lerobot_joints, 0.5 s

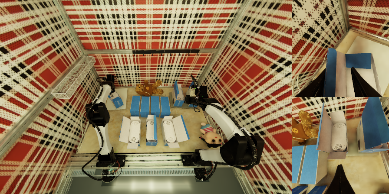R joints 1 83 70 -34 -1 10, 407 -292 207, 68 4 -74, -10 -99 -14, 0. L joints 3 127 118 -49 -33 -19, 538 434 172, 41 58 -71, 59 -76 -28, 53. Camera -50 53 799, 63 0 -77, -1 -100 -1
{"right_j1.pos": 1.2, "right_j2.pos": 82.7, "right_j3.pos": 69.7, "right_j4.pos": -33.8, "right_j5.pos": -1.2, "right_j6.pos": 9.8, "right_grip.pos": 0, "left_j1.pos": 3.5, "left_j2.pos": 126.8, "left_j3.pos": 118.1, "left_j4.pos": -49.3, "left_j5.pos": -33.3, "left_j6.pos": -18.6, "left_grip.pos": 57}

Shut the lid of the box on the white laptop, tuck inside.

{"right_j1.pos": 1.2, "right_j2.pos": 82.7, "right_j3.pos": 69.7, "right_j4.pos": -33.8, "right_j5.pos": -1.2, "right_j6.pos": 9.8, "right_grip.pos": 0, "left_j1.pos": 2.0, "left_j2.pos": 130.2, "left_j3.pos": 123.6, "left_j4.pos": -54.6, "left_j5.pos": -39.2, "left_j6.pos": -16.2, "left_grip.pos": 51}
